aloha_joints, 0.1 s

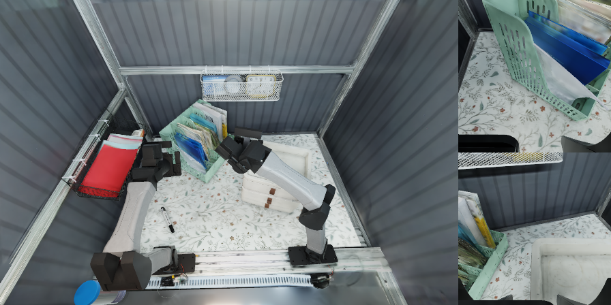R joints 54 112 128 -78 58 56, 340 -46 305, 83 -30 -48, -32 -95 3, 55. L joints -1 73 70 -40 0 -1, 336 296 223, 73 -2 -68, -1 -100 2, 74. Camera -107 54 899, 62 -3 -79, -6 -100 -1
[-0.017, 1.270, 1.222, -0.705, 0.006, -0.019, 1.00, 0.945, 1.956, 2.231, -1.368, 1.004, 0.986, 0.75]

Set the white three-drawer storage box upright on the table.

[-0.017, 1.270, 1.222, -0.705, 0.006, -0.019, 1.00, 0.905, 1.910, 2.078, -1.197, 0.977, 0.922, 0.75]
